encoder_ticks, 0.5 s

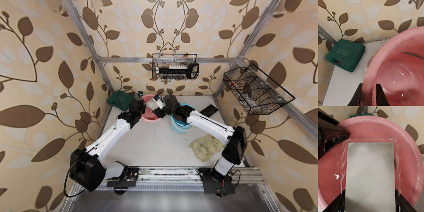R joints 46 105 93 -24 -1 -1, 368 81 244, 55 60 -58, 74 -67 2, 65. L joints -23 79 64 -21 -28 1, 406 221 251, 85 15 -50, 0 -96 -28, 18. Camera -55 64 798, 63 1 -78, 1 -100 0
2574,3239,3103,1778,2039,2034,65,1784,2942,2778,1814,1732,2065,18

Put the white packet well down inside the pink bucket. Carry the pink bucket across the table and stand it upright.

2591,3394,3258,1701,2072,2039,58,1784,2942,2778,1814,1732,2065,0
